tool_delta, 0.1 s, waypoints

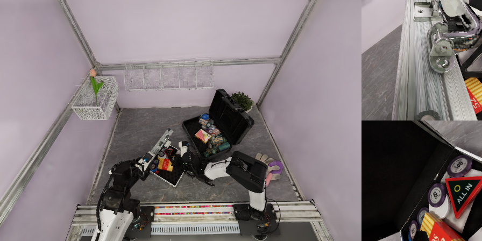R -91 807 381, -79 34 51, 52 81 26, 0. L -189 712 321, 37 44 82, 77 36 -53, 35. Camera 890, -3 78 63, 100 3 0

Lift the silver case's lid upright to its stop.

R473546513488494501500 L483486506522492514496
